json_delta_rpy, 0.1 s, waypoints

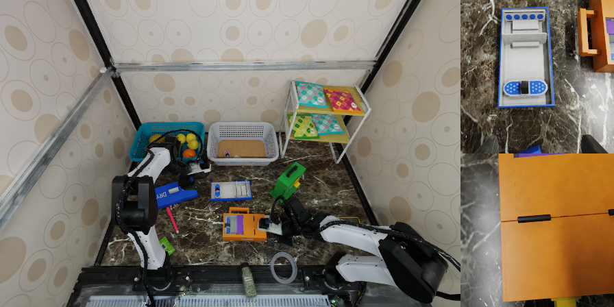R 150 -95 25, 6 59 -81, 100 -9 1, 0. L 341 185 130, -1 -64 -77, -100 -1 2, 65. Camera -122 65 875, 64 0 -77, 0 -100 0

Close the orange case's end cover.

{"right": {"position": {"x": -2.8, "y": 5.8, "z": 0.3}, "rotation": {"roll": 3.0, "pitch": -0.3, "yaw": 1.7}}, "left": {"position": {"x": -0.4, "y": -0.8, "z": -0.9}, "rotation": {"roll": 0.2, "pitch": -0.3, "yaw": 0.2}, "grip": 0.71}}
